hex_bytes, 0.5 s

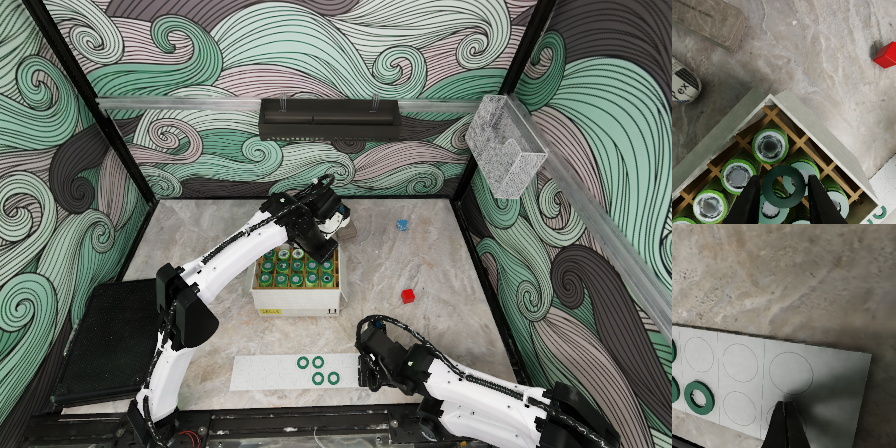R 95 848 239, -30 92 24, 95 29 11, 0. L -15 676 477, 27 93 27, 72 -1 -69, 30. Camera 865, 2 76 65, 100 -2 0

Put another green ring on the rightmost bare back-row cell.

800800800800800800FFF7DA7F08447FF7E67FCB15
